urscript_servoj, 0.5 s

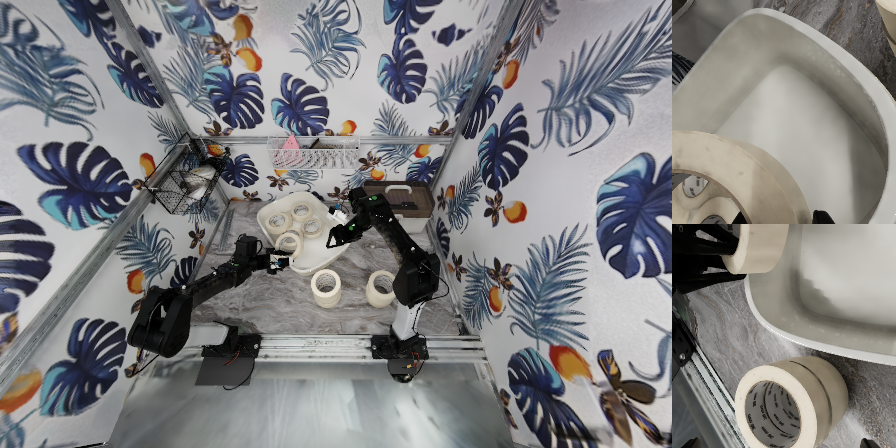R joints 23 103 104 -79 -36 -11, 301 -70 234, -7 61 -79, 59 -61 -53, 71. L joints -14 76 33 6 40 70, 301 116 127, 44 -77 -46, -78 -8 -62, 26. Camera -152 -79 891, 64 1 -77, 1 -100 0
servoj([0.4086, 1.7905, 1.8206, -1.3768, -0.6213, -0.1873]) # right
rq_move(62) # right
servoj([-0.2494, 1.3239, 0.5739, 0.1023, 0.7006, 1.2206]) # left
rq_move(183) # left

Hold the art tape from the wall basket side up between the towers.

servoj([0.5091, 1.9827, 2.0599, -1.4108, -0.7694, -0.1148]) # right
rq_move(59) # right
servoj([-0.2050, 1.1129, 0.4200, 0.1402, 0.8953, 1.3914]) # left
rq_move(255) # left
